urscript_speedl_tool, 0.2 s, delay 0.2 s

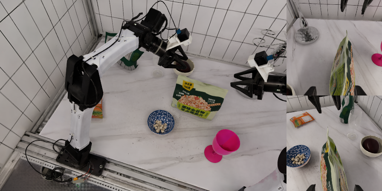R 337 532 416, -78 43 45, 53 5 85, 45. L 158 533 506, 87 44 -22, -25 -1 -97, 45. Camera 808, 1 84 55, 100 -1 0

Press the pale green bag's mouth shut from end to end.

speedl(in_tool([-0.002, 0.001, 0.001, 0.01, 0.00, 0.01]), a=5) # right
rq_move(131) # right
speedl(in_tool([-0.005, -0.008, -0.005, 0.00, 0.00, 0.00]), a=5) # left
rq_move(130) # left
